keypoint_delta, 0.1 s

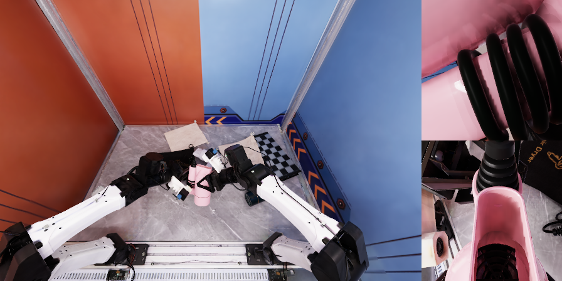R -29 583 281, -81 57 10, 47 54 70, 65. L -110 604 337, 68 54 50, -47 84 -27, 52. Camera 793, 0 76 65, 100 1 0

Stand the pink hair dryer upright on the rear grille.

R499496502518519532478473475 L502511495496511484505508490
